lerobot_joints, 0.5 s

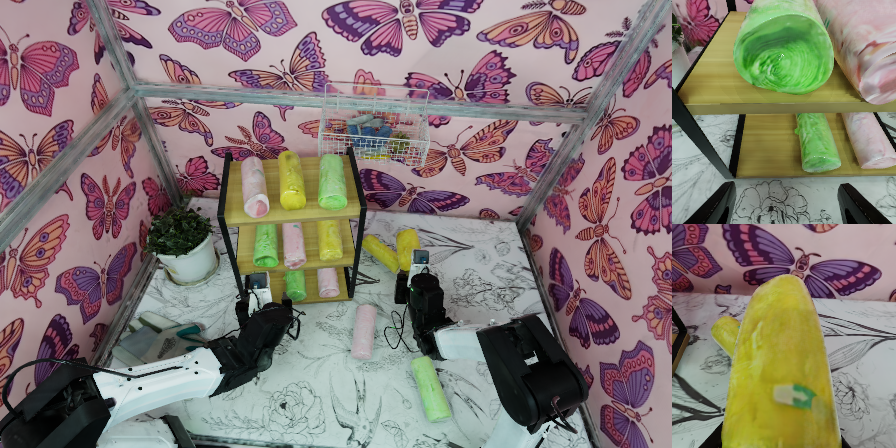R joints 24 103 40 42 20 6, 444 -175 103, 94 4 -35, 5 -100 2, 43. L joints -44 73 30 10 -46 -27, 314 169 143, 91 11 -40, 14 -99 4, 67. Camera -102 2 882, 67 3 -75, 7 -100 3
{"right_j1.pos": 23.5, "right_j2.pos": 102.8, "right_j3.pos": 39.5, "right_j4.pos": 42.0, "right_j5.pos": 19.6, "right_j6.pos": 5.6, "right_grip.pos": 49, "left_j1.pos": -44.3, "left_j2.pos": 73.0, "left_j3.pos": 29.6, "left_j4.pos": 9.8, "left_j5.pos": -45.5, "left_j6.pos": -27.4, "left_grip.pos": 76}

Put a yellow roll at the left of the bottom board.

{"right_j1.pos": 43.1, "right_j2.pos": 99.6, "right_j3.pos": 39.0, "right_j4.pos": 25.8, "right_j5.pos": 50.6, "right_j6.pos": 24.7, "right_grip.pos": 27, "left_j1.pos": -27.7, "left_j2.pos": 52.8, "left_j3.pos": 36.6, "left_j4.pos": -23.1, "left_j5.pos": -25.8, "left_j6.pos": -16.6, "left_grip.pos": 77}
